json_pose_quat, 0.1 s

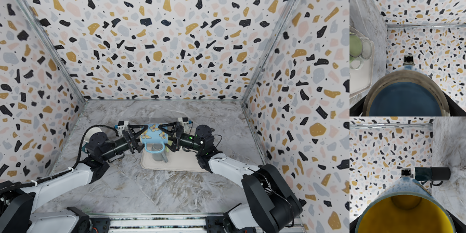R 312 -15 233, 34 94 -3, -2 -2 -100, 94. L 312 53 232, 53 -85 -2, 3 0 100, 84. Camera -59 -55 792, 64 -2 -77, -1 -100 2
{"right": {"position": [0.312, -0.015, 0.233], "rotation": [0.687, -0.706, 0.128, -0.114], "gripper": 0.094}, "left": {"position": [0.312, 0.053, 0.232], "rotation": [0.676, 0.683, 0.205, 0.186], "gripper": 0.084}}

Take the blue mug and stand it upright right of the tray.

{"right": {"position": [0.313, -0.018, 0.235], "rotation": [0.691, -0.702, 0.124, -0.121], "gripper": 0.095}, "left": {"gripper": 0.043}}
